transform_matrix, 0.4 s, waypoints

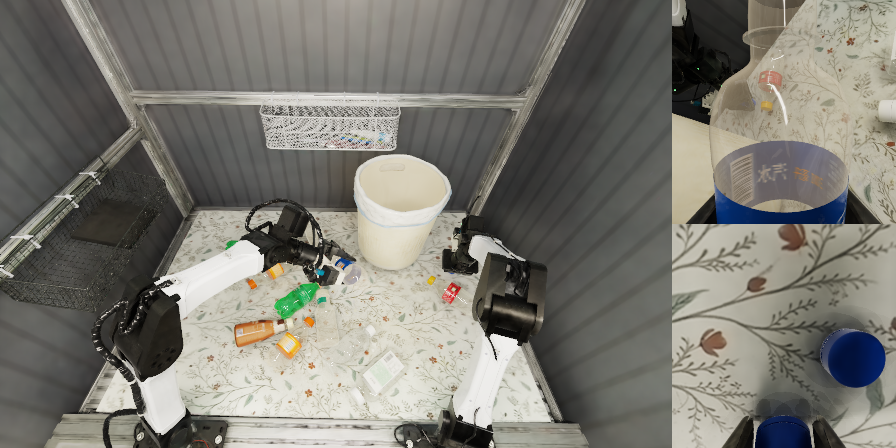R 465 -434 20, 31 -9 -95, -18 -98 3, 29. L 333 -74 206, -6 -88 -47, -63 40 -67, 56. Camera -62 -59 809, 68 2 -74, 2 -100 -1
right matrix: 0.932 -0.184 0.311 0.465 -0.164 -0.983 -0.088 -0.434 0.322 0.031 -0.946 0.020; gripper: 0.029
left matrix: -0.774 -0.630 -0.059 0.333 -0.256 0.397 -0.882 -0.074 0.579 -0.667 -0.468 0.206; gripper: 0.056

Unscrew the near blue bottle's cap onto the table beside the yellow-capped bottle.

right matrix: 0.935 -0.178 0.306 0.462 -0.161 -0.984 -0.080 -0.433 0.315 0.026 -0.949 0.020; gripper: 0.000
left matrix: -0.774 -0.631 -0.058 0.333 -0.258 0.397 -0.881 -0.074 0.579 -0.667 -0.470 0.206; gripper: 0.016
